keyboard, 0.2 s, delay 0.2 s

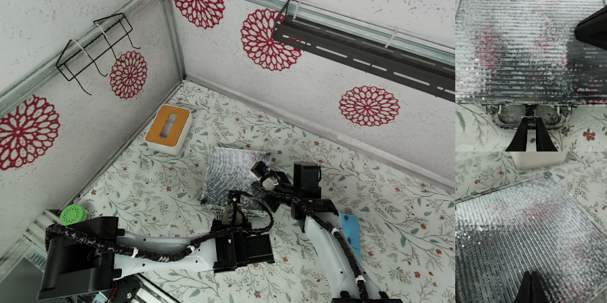R 84 688 264, -64 61 47, 58 -1 81, 0. L 13 708 171, 9 75 66, 99 -1 -12, 10. Camera 764, -1 87 49, 100 1 0

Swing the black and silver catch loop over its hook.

L> x1
